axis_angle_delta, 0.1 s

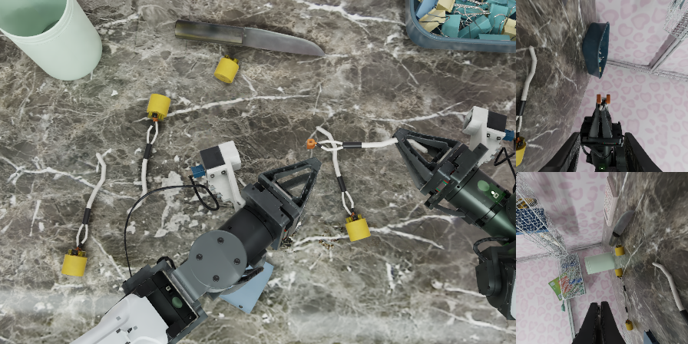R 373 -204 127, 69 71 -18, -25 0 -97, 5. L 321 -75 148, 68 -71 -19, 26 -2 97, 43. Camera 225 4 768, 16 -2 -99, -1 -100 2

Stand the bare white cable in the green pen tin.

right position: 0.0 0.0 0.0; rotation: 0.20 -0.98 -0.04 0.1; gripper: 0.0
left position: 0.4 -0.2 -0.3; rotation: 0.94 -0.05 -0.35 0.2; gripper: 4.4
